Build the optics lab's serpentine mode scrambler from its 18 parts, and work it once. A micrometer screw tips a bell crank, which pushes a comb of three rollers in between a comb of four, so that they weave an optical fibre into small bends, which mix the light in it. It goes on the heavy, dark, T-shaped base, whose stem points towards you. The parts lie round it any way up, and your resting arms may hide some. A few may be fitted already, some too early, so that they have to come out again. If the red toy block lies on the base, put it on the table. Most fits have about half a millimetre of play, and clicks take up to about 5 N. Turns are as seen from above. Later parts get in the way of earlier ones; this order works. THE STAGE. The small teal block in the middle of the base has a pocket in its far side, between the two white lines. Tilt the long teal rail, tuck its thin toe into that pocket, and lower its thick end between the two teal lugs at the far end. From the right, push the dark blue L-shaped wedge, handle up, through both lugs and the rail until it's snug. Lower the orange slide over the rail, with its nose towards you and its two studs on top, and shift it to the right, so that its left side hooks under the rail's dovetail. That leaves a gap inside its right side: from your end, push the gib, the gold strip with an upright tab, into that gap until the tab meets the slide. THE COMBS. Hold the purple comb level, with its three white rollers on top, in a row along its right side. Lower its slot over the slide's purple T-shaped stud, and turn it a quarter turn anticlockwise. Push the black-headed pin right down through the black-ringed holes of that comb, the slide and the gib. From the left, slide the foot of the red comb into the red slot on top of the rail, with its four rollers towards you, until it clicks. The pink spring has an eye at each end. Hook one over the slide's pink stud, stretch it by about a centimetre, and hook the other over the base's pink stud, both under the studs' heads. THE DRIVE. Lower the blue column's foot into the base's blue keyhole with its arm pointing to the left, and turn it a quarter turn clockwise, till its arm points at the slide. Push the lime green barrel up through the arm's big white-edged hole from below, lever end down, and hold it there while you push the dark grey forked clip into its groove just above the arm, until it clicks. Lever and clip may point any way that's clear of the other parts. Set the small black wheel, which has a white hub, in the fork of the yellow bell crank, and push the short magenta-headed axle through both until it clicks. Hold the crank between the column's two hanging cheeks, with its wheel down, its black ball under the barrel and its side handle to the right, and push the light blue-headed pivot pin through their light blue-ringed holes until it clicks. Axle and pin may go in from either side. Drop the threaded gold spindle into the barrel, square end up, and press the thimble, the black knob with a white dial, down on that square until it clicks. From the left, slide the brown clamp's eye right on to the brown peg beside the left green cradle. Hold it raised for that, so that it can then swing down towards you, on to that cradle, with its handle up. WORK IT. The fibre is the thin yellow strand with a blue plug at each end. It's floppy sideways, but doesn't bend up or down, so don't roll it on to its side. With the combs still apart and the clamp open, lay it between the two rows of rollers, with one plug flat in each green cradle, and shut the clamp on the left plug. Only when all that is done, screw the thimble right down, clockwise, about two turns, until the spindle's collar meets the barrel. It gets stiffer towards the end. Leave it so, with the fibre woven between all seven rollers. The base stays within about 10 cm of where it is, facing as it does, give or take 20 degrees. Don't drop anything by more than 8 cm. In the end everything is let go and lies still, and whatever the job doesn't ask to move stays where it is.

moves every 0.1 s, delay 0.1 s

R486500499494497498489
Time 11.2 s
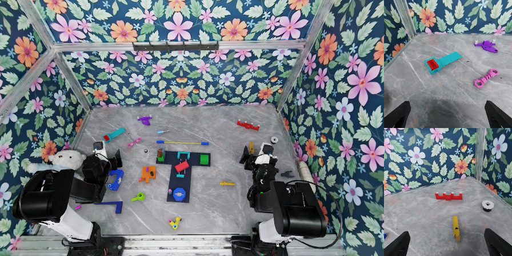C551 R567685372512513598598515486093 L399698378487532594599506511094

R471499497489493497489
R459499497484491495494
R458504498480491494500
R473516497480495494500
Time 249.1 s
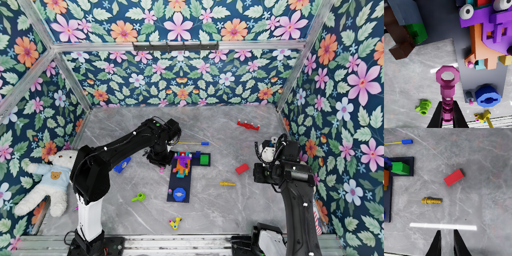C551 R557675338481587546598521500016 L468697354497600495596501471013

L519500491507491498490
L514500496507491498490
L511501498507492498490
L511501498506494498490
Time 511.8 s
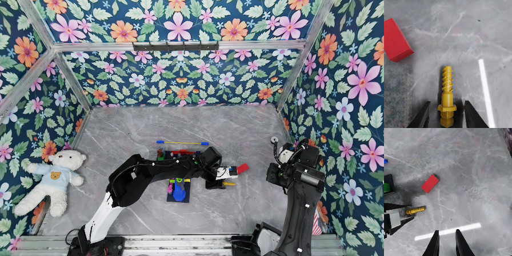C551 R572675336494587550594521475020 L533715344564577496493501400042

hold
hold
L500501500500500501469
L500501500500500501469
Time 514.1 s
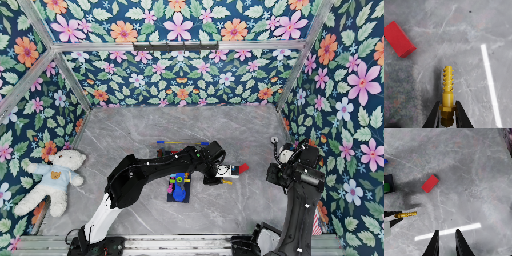C551 R572675336494587550594521475020 L528704344548588499479510403020

L466460497518519518490
L465462497518519518490
L464462498518519518490
L464460498518519518490
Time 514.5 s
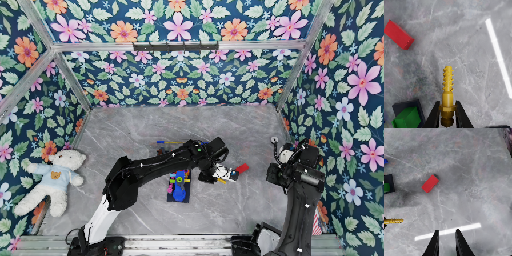C551 R572675336494587550594521475020 L521697343532595505460519410020

L465459499519519517490
L466459499519519517490
L465461499519518517490
L466462501518518517490
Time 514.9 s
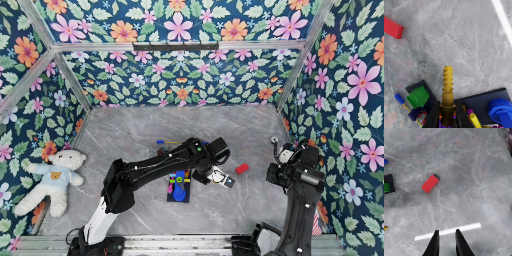C551 R572675336494587550594521475020 L513690341517597516441523422020

L465463502518518517490
L466463502518518517490
L466464502519518517490
L466465502519518518490
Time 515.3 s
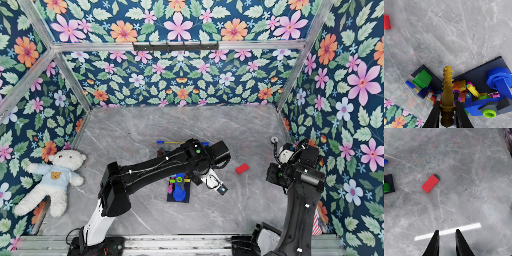C551 R572675336494587550594521475020 L506684341504596529425522437020

L464469502518518519490
L463472502518518519490
L463474503518518519490
L465473503519518519490
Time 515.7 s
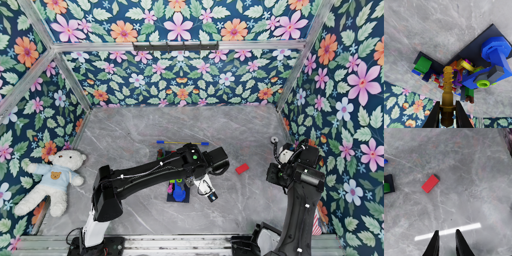C551 R572675336494587550594521475020 L497680340494590543412516455020

L468473504519518518490
L469474504519518518490
L471480505518517517490
L474484506517515515490
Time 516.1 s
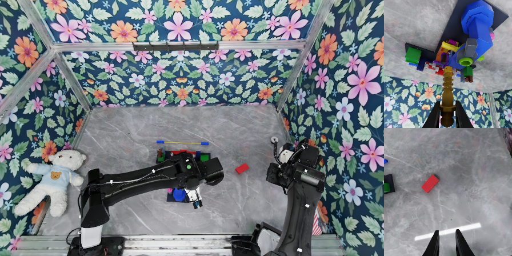C551 R572675336494587550594521475020 L489677339487581557404504473020

L480486506515512511490
L487489506512508507490
L493491506509505503490
L494493505506503501490
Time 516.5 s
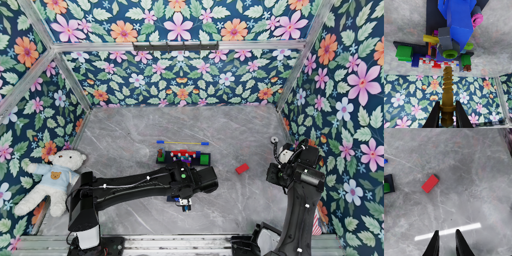C551 R572675336494587550594521475020 L485678340485574566402496482020

L494495504505502500490
L493496503504501500490
L493496503504501499490
L493492503504501499490
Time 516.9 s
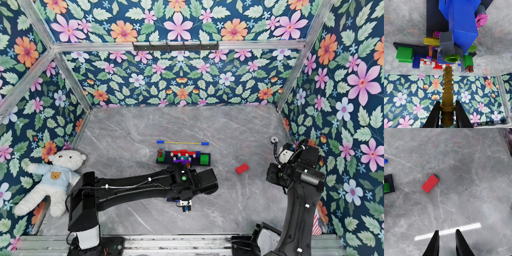C551 R572675336494587550594521475020 L486680340486573566402496483020

L493490503504501500490
L494487503504501499490
L493487502504501500490
L493487502503501500490
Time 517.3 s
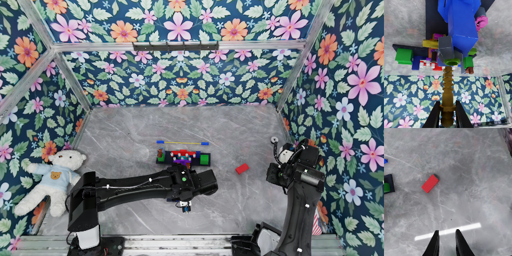C551 R572675336494587550594522475020 L486681340486573567402497483020

L492487502503501500490
L493489502503501500490
L495493501
L497499501
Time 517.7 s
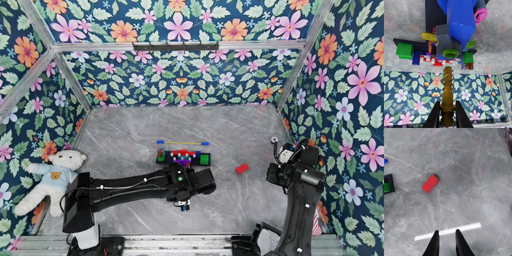C551 R572675336494587550594522475020 L484677340488571569401499484020

L499502501
L499503500
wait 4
L500504499500499500490
L500507499500498499490
L500509499
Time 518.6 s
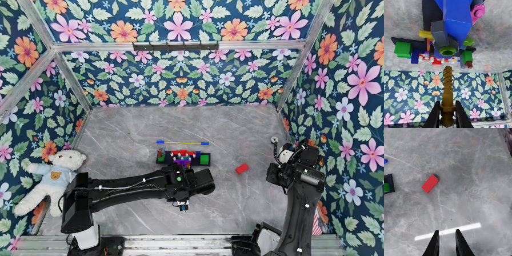C551 R572675336494587550594522475020 L483678340487571569401497484020

L500510499501497499490
L501510499502497498490
L502510499502497498490
L503509499502497498490
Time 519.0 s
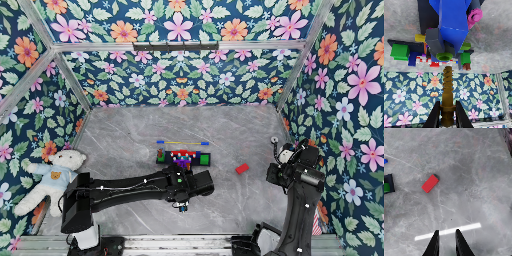C551 R572675336494587550594522475020 L482680340486570569402497483020

L503507500501498498490
L503507500
L502509500
L502507500
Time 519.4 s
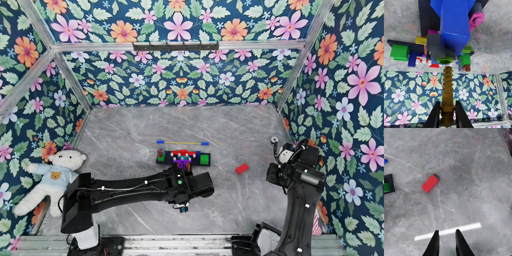C551 R572675336494587550594522475020 L483681340486570570402498482020

L502506500
L503505500
L502505500
L502505500
L502505500
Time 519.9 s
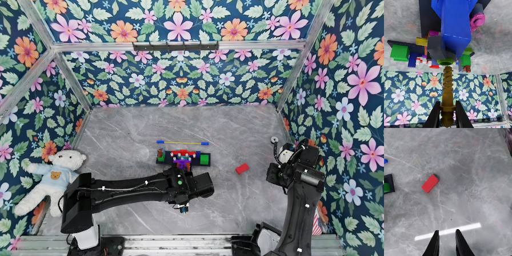C551 R572675336494587550594522475020 L483681340486570570402499481020

L501504500
L501502499
hold
hold
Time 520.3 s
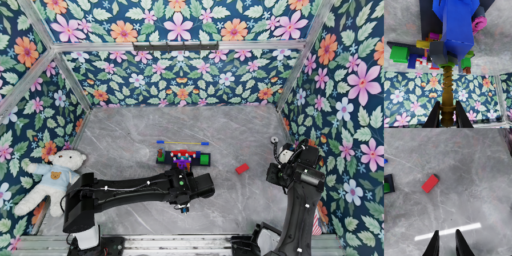C551 R572675336494587550594522475020 L483683340486570570402499481020

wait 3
L500500501
L499501502
L500501502499499500490
L499502502
L500502501
hold
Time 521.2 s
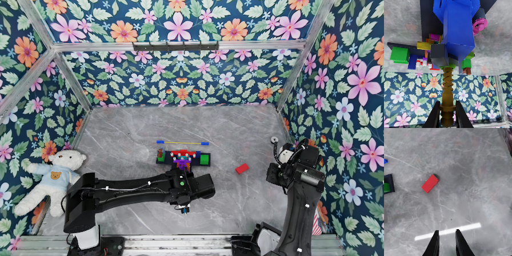C551 R572675336494587550594522475020 L483683340485570570402498481020

L502500501
hold
L502501501
L501501500
hold
L501501500498500499490
hold
L500502500
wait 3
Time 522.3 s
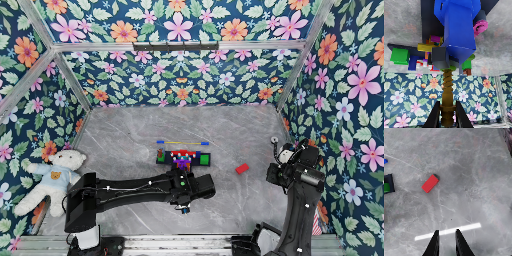C551 R572675336494587550594522475020 L484684340485571569402499481020

hold
L500501498
L501501497
L501502497
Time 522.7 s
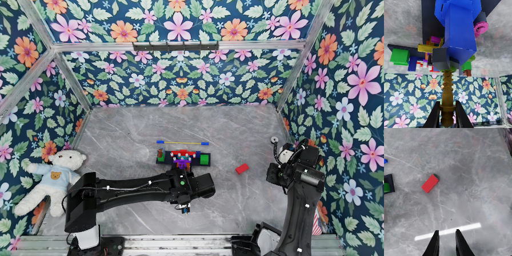C551 R572675336494587550594522475020 L484684340486571569402499480020

L501502497
L501503498
L501503498
L501503498
L500503497
L500503497
L500503498
L500503499
L500502499
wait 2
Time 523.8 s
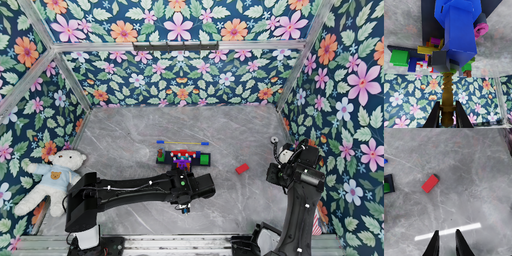C551 R572675336494587550594522475020 L484685340485571569402499480020

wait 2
L500501499
L500502498500501501490
L499503498
L499503498
L498504499
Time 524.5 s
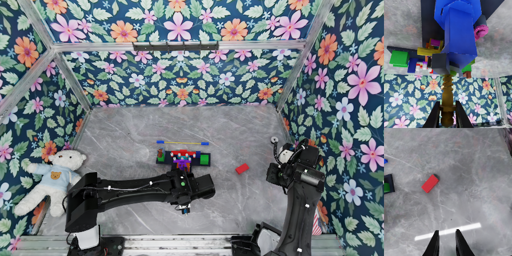C551 R572675336494587550594522475020 L484686340485571569402499480020

L498504500501500501490
L498503500
L498503500
L498502500
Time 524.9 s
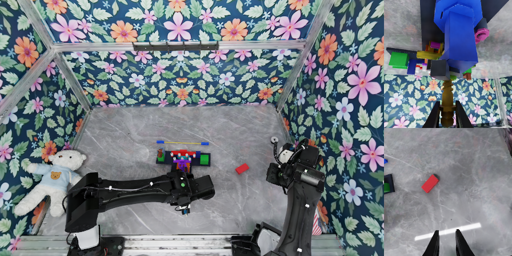C551 R572675336494587550594522475020 L484687340486571569402500480020

hold
hold
hold
R500500500500500500538 L499500500500500502534
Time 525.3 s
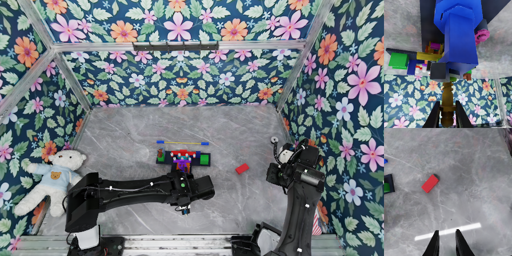C551 R572675336494587550594522475020 L483687340486571569402500480020

R500500500500500500538 L499500500500500502534
R500500499500500500520 L499499501500500501522
L499497502
L500496502
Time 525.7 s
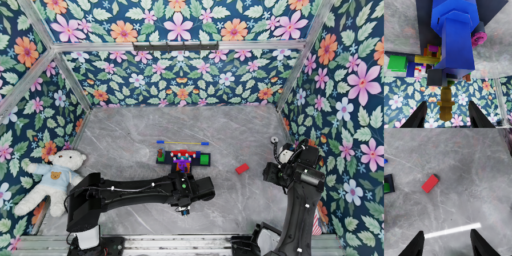C551 R572675336494587550594522475058 L483688339484571568402497480052

L500496502
L500496501
L500496501
L501496501
L501496501
R505505513504502497500 L502494499
R510510525508505493500 L504492496501500497500
R516514537512508490500 L504490495501500497500
R521513545516510488500 L504490494
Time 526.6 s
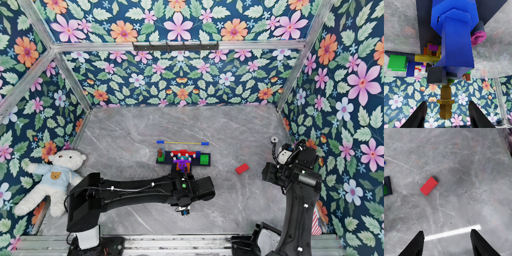C551 R572680340497585552595520474058 L483688339484571568402497480052

R525507546517511488500 L503489494
R527506548518511487500 L503486492
R527505550519511486500 L502484490
R525505548519511487500 L502483489
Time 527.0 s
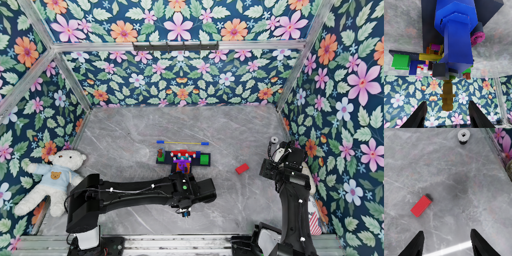C551 R577687351508578561594514470058 L485685337485571569402498481052

R525504549520511487500 L499481487501496496500
R526502551521512486500 L496478485500493494500
R525500549521512487500 L494477486500492493500
R525499549522512487500 L489481490499488491500
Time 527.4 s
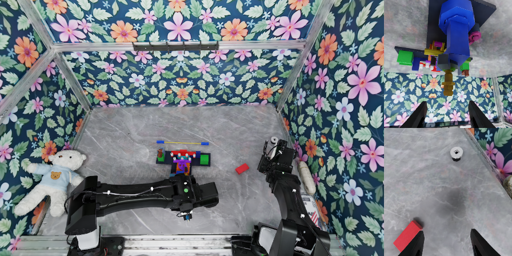C551 R581695362520570568593508464058 L485681333485571569403502478052

R526497550524512486500 L484486495498485489500
R524496548523511487500 L483491497497485489500
R523497547524512486500 L484493498496484487500
R523495547526512486500 L483495500496483486500
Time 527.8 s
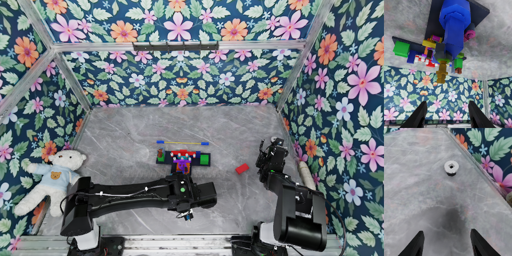C551 R587703373532559574591503458058 L482677332484573566406510466052

R521494544525512487500 L484497500496484487500
R522495542525512487500 L484499500496483487500
R522492543526512487500 L483501499495483487500
R521489542526511488500 L483502499495484488500
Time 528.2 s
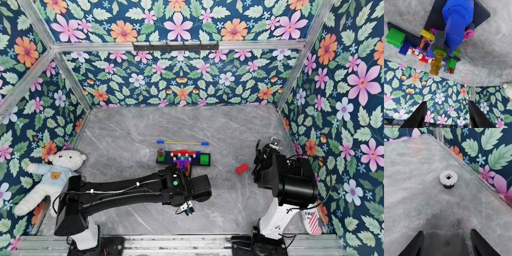C551 R591712383544547577587500451058 L478675333483577562415520452052

R522484541523509489500 L482501499495483486500
R524481538520508490500 L481501499495481484500
R519480528516506492500 L480501499495478482500
R513484515511505494500 L480501500495477481500
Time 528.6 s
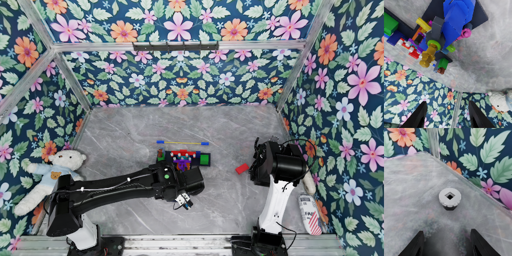C551 R596712394550531581585502447058 L472674334483581556428528437052

R509489504506504496500 L482502500495477480500
R508492502504503497500 L483503500495477480500
R507495502503503497500 L484502500495477480500
R507495502503503497500 L486502500495477479500
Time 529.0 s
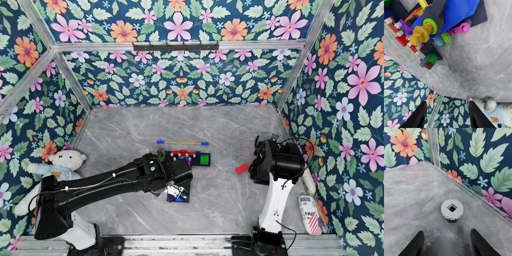C551 R596710395551528581584502446058 L464674335484586549449536422052

R507497502503503498500 L487502500495477479500
R505498501502502499500 L487503500496478479500
R504498501 L488503501496478479500
L488503501496478479500
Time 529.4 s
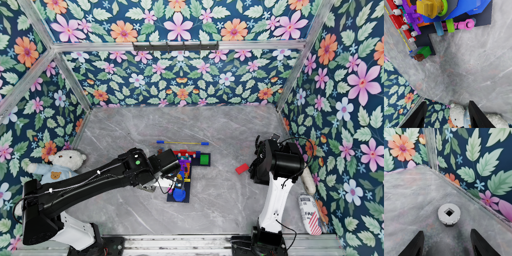C551 R598710395554525581583502444058 L458673336488589543474539412052

L490502502496478478500
L490502502496478478500
L491502502496478478500
L491502502496478478500
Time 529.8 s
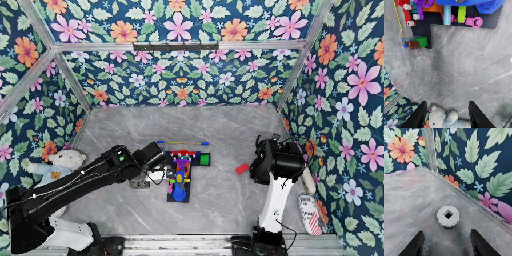C551 R598709395554524581583502444058 L451673337495592538502538408052

L492502503496478478500
R499502500 L492502503497479478500
L493501504497479478500
L493501504497479478500
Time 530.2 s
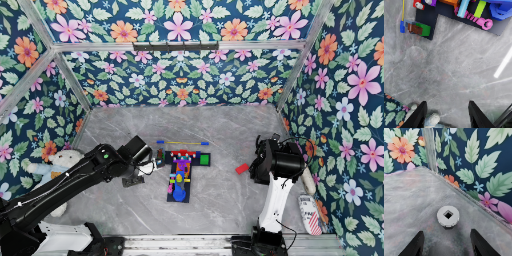C551 R598709395554524581583502444058 L444673338502594535529533410052

L494501505497479478500
L494501505497479478500
L494501506498480478500
L494500506498480478500
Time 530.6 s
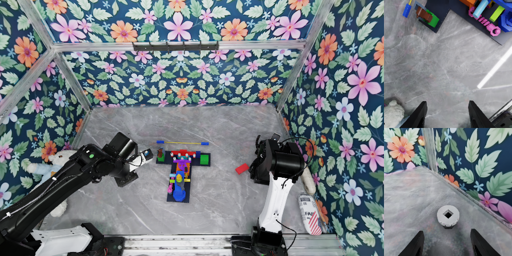C551 R598709395554524581583502444058 L438673339509594533555523419052

L494500507498480478500
L494499507498480477500
L494500508499480477500
L495499508499481477500
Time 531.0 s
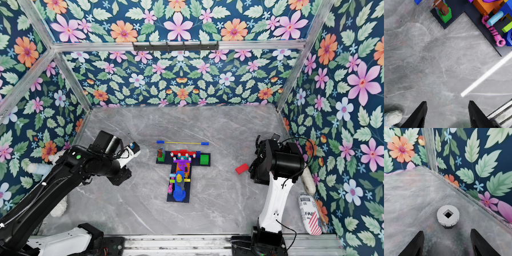C551 R598709395554524581583502444058 L432674341517593533575510435052

L495499508500481478500
L495498509500481478500
L494498509500481478500
L493497510500481478500
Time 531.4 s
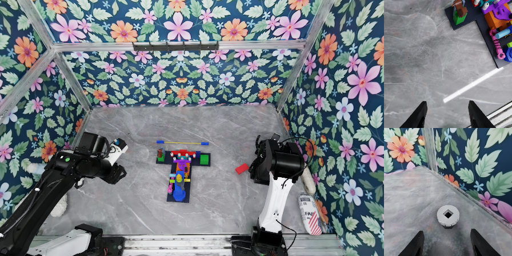C551 R598709395554524581583502444058 L426675341525590536588494454052

L495497510501483479500
L497497509501485481500
L499497509502488483500
L502496508503493487500
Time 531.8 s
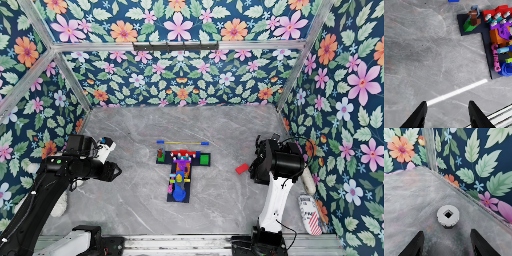C551 R598709395554524581583502444058 L421675343530587539594480472052

L503497508503494488500
L502497508503494489500
L499498509503493488500
L498498509503492488500
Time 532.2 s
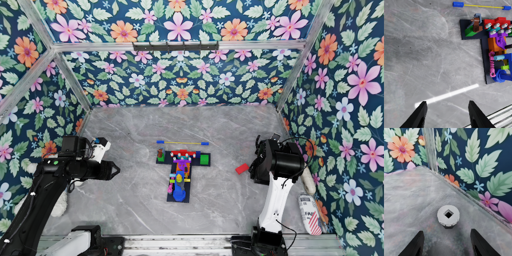C551 R598709395554524581583502444058 L420675343534585540594472481052

L499497508504494490500
L503496507504497492500
L505495507505499494500
L505496507505501495500
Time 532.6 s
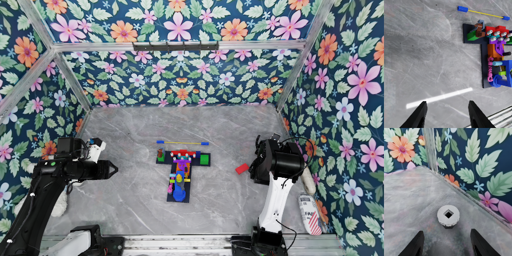C551 R598710395554524581583502444058 L418675343535584542593467487052

L505497507504501496500
L504497507504501496500
L504497506504501497500
L502498504503500498500
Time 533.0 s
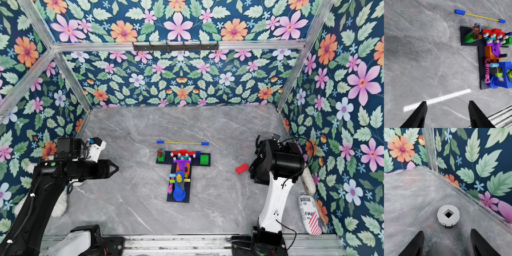C551 R598710395554525581583502444058 L419675345538582544592465486052

L501499502
hold
hold
hold
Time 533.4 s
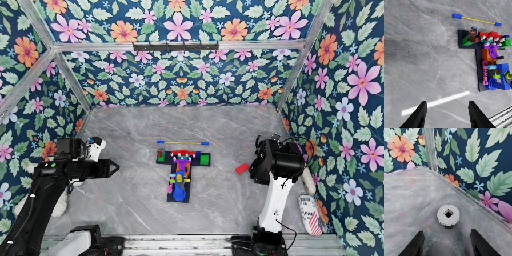C551 R598710395554525581583502444058 L420675345539580546592464485052

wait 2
R505502506500501500500
R509504510499502500500
R511505512
R512505509
